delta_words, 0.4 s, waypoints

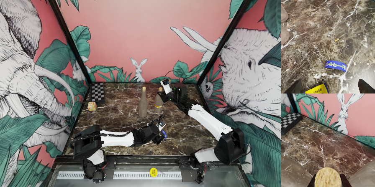R 149 616 532, -54 42 73, 81 1 59, 29. L 140 770 307, 64 60 49, 61 0 -80, 82. Camera 881, 1 77 64, 100 -2 0

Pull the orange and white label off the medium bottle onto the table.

R right 58 up 37 near 51 tipaway 4 cw 16 tipleft 1 close 29 L right 13 up 49 away 70 tipaway 19 ccw 11 tipright 20 open 1
